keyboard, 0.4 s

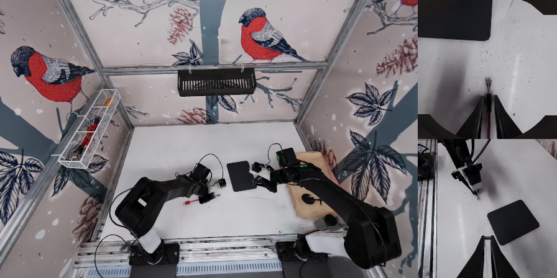R 202 748 359, -68 72 15, 24 2 97, 12. L 7 869 349, 49 86 11, 22 0 -97, 19. Camera 891, -1 77 64, 100 1 0

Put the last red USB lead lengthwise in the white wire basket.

R> x12 L> a1 f7 s2 k1 j1
